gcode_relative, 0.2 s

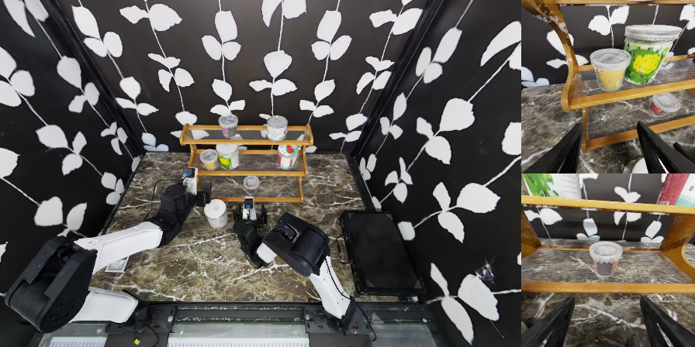R 381 -26 60, 98 -1 -18, 0 -100 3, 87. L 413 165 166, 93 -17 -31, -18 -98 -1, 71. Camera -54 -59 797, 64 -1 -77, 0 -100 1

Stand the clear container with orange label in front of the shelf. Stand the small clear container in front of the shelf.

T1 G91 G1 X5.1 Y0.0 Z-3.0 A-0.3 B0.4 C-0.1 S86.9
T2 G91 G1 X5.5 Y0.9 Z-0.8 A0.1 B0.3 C0.4 S71.1
